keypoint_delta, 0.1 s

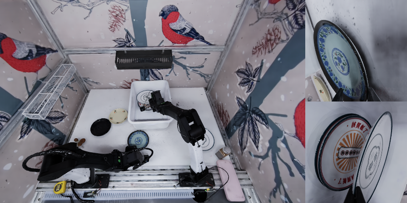R -18 776 628, -31 66 68, -28 -75 60, 4. L -133 843 295, 16 69 70, -16 72 -68, 30. Camera 877, -1 77 64, 100 2 0

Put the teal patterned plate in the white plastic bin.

R501526505501501499502508494 L499507503504500497504508492
